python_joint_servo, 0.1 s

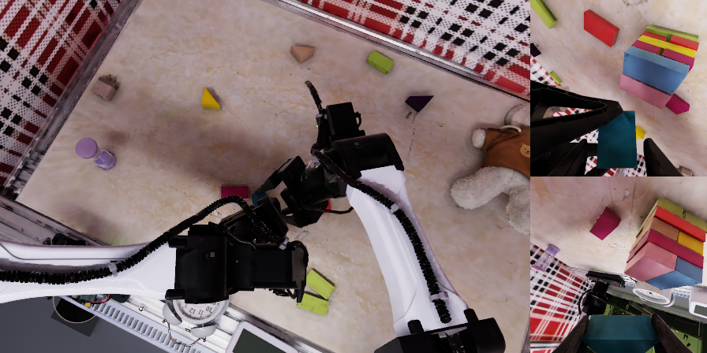R joints 35 121 100 -72 -43 57, 260 19 138, -42 55 -72, -46 -81 -35, 57. L joints -65 93 69 -46 -35 67, 240 25 150, 62 -1 -78, -63 58 -51, 51. Camera 162 -9 766, 21 9 -97, 42 -91 1
right.servo_j([0.612, 2.104, 1.753, -1.252, -0.753, 0.987])
right.gripper.move(0.057)
left.servo_j([-1.132, 1.620, 1.206, -0.796, -0.615, 1.177])
left.gripper.move(0.051)

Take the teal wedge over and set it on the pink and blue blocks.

right.gripper.move(0.052)
left.servo_j([-1.131, 1.626, 1.208, -0.800, -0.615, 1.167])
left.gripper.move(0.022)
